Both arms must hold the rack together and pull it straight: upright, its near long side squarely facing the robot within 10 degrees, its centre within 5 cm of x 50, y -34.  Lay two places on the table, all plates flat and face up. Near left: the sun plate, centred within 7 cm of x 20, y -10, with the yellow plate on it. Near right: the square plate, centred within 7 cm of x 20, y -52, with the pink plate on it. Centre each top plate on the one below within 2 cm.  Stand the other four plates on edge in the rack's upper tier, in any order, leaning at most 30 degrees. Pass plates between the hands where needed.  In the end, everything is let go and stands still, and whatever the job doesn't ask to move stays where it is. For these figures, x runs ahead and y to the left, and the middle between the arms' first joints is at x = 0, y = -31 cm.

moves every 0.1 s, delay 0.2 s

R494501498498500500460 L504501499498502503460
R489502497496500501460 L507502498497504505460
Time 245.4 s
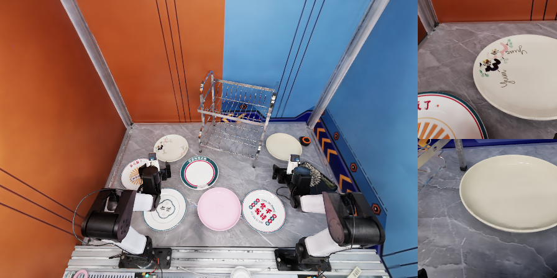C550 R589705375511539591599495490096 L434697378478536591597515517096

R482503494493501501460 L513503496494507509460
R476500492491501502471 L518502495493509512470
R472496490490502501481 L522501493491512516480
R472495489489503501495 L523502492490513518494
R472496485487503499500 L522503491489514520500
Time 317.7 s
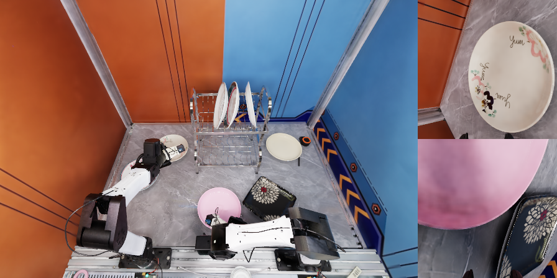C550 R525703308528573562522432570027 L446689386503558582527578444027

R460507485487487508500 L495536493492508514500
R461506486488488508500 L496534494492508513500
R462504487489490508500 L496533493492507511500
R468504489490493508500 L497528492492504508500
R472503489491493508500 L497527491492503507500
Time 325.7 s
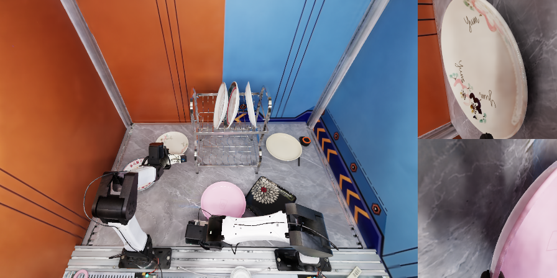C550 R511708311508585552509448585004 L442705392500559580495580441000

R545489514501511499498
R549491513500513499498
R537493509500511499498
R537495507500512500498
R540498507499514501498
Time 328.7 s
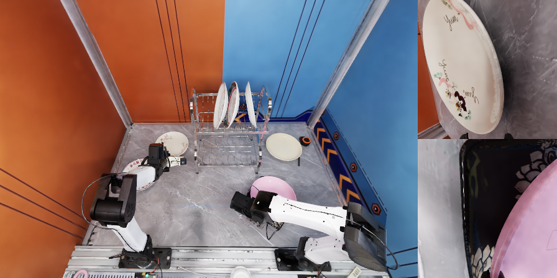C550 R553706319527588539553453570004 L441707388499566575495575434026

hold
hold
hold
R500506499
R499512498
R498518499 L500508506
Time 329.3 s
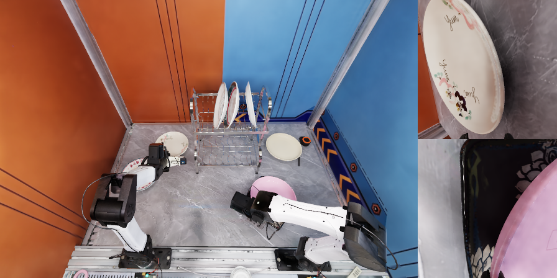C550 R553706319527588539552453571004 L441707389499566575495575434026

R496520501 L500516511
R495520502 L501524516
R494517503 L501532517
R493514503 L501531516
R493511503 L500525517
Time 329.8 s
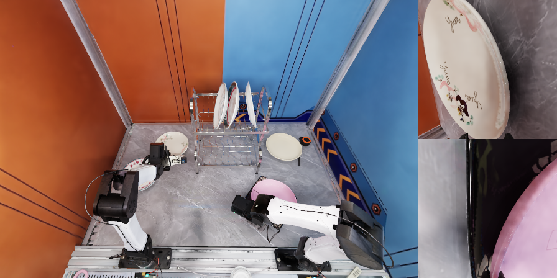C550 R555712318529588538551453571004 L442711392499566575495575434026

R494509502 L500518517
R495508502 L500515514
R496507501501501500516 L501514509
R496506500500501500516 L501512507
R496505500500501501512 L500510505
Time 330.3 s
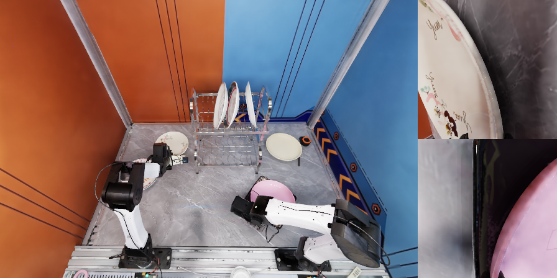C550 R554714319529588538552452571005 L442716397499566575495575434026

R496504500 L500510504
R495499498 L501509503500500500474
R495495496 L501509503500500500474
R494489494 L500508503500500500490
R493484494 L500508502
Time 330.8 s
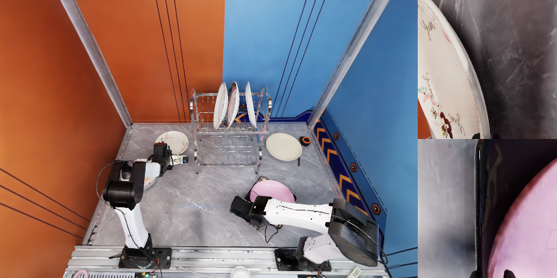C550 R554715319528588539552452571018 L442717397499566575495575434007

R491475494 L500509501
R491468493 L500508499
R499460497498503501509 L500502498499500500497
R509455501496506499509 L500495497500500500497
R512464502495505498505 L500494497
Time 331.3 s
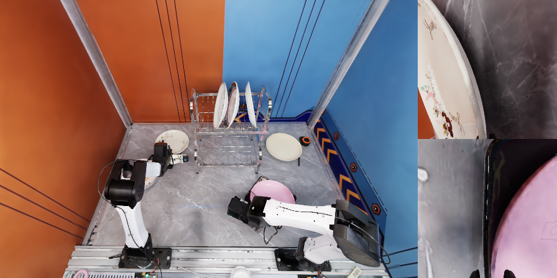C550 R550708317528588539552452571022 L442717399499564577495577436004

R523474508493507497500 L500486497501500500497
R531483513490507496500 L500478497503500500497
R527487513491506497500 L500477497
R525489516492504500500 L499466497505500500497
R525492518491502501500 L499458496506500500497
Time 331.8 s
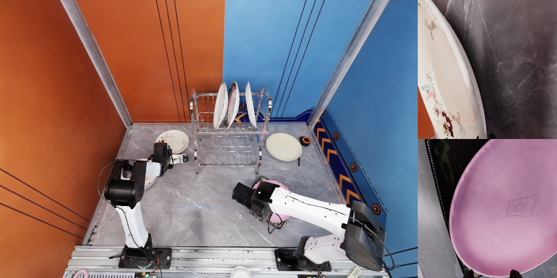C550 R560699322535589529561455565027 L442716399499563577495577437004

R520494516493502502500 L500459497507500500497
R520495520494501503500 L500462501508500500497
R520497522494500504500 L500465505510500499497
R517498522496500505500 L500465508511500499497
R518499526497499506500 L500466508511500499497
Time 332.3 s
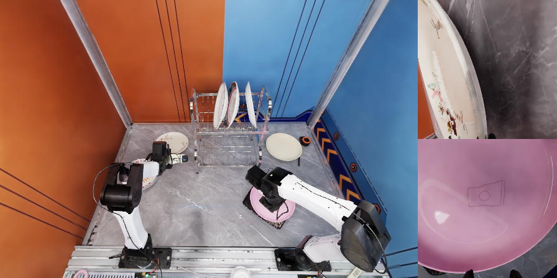C550 R571699328537591517566461564027 L442713396499567575495574433004

R518500529498498507500 L501465508511500499497
R517500530499498507500 L501465508511500499497
R519500534501496507500 L501467508511500499497
R518500537503493508500 L501472509510500500497
R517500537504493508500 L501482508508500500497
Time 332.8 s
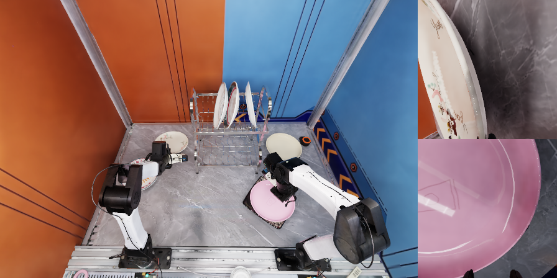C550 R583700335534594511572467561027 L442710396499564576495576436004

R517500542506491508500 L500491506505500500497
R516500546507487508500 L499497503
R513499544508487507500
R511498548509483506500
R509497552511480505500
